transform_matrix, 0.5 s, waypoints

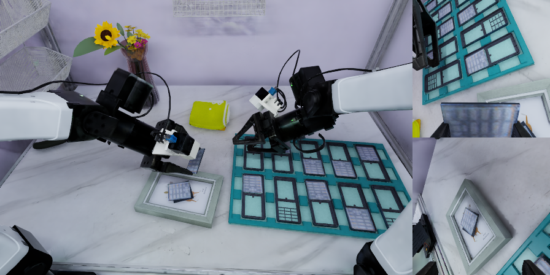R 298 -96 124, 7 83 -56, 41 -53 -74, 69. L 226 28 145, 10 -78 -62, -83 28 -48, 51. Camera -148 -32 558, 73 5 -68, 5 -100 -2
right matrix: 0.910 0.409 0.067 0.298 0.177 -0.530 0.829 -0.096 0.374 -0.743 -0.555 0.124; gripper: 0.069
left matrix: -0.547 -0.832 0.098 0.226 -0.563 0.279 -0.778 0.028 0.620 -0.480 -0.621 0.145; gripper: 0.051

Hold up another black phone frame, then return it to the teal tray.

right matrix: 0.988 0.148 -0.054 0.282 0.153 -0.823 0.547 -0.148 0.036 -0.548 -0.835 0.092; gripper: 0.070
left matrix: -0.364 -0.929 0.071 0.174 -0.868 0.311 -0.388 0.036 0.338 -0.203 -0.919 0.129; gripper: 0.047
